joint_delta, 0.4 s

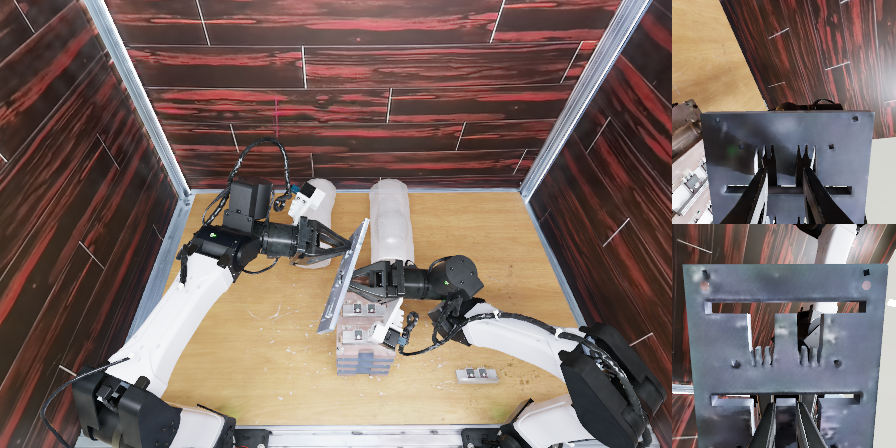R joints 39 84 44 62 -53 -92, 214 38 328, -6 98 21, -31 -22 92, 12. L joints -19 80 80 -36 63 -38, 271 50 351, 4 -96 -26, -31 -26 91, 22. Camera -111 57 890, 63 0 -78, 0 -100 -1

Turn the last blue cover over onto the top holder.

R500500500500499499488 L491496490521492487501
